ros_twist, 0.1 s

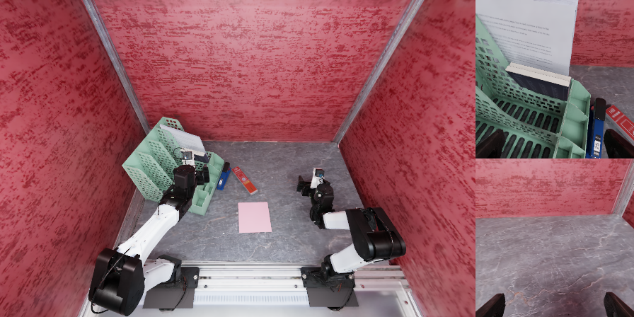R 399 -305 113, 96 -8 -26, -8 -100 3, 88. L 384 241 222, 93 1 -36, 2 -100 4, 88. Camera -120 64 894, 64 -1 -77, 0 -100 1

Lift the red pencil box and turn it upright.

right_twist: {linear: {x: -0.001, y: 0.079, z: 0.015}, angular: {x: -0.09, y: 0.39, z: 0.22}}
right_gripper: {position: 0.080}
left_twist: {linear: {x: 0.000, y: 0.000, z: 0.000}, angular: {x: 0.00, y: 0.00, z: 0.00}}
left_gripper: {position: 0.088}
